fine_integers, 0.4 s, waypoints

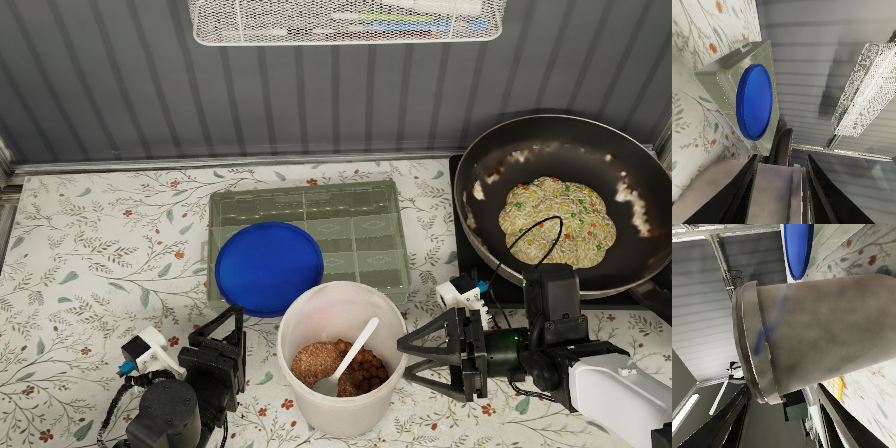R 323 -85 149, -1 99 -16, -16 -16 -97, 63. L 370 134 141, 95 -27 -17, 16 -5 99, 49. Camera -5 -8 921, 56 2 -83, 1 -100 -1
32338,-8532,14885,-17323,1308,1225,6299,36969,13426,14088,14672,11078,9394,4947

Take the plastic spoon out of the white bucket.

33288,-10336,16333,-17160,792,-118,6354,36972,13430,14087,14679,11076,9395,5002
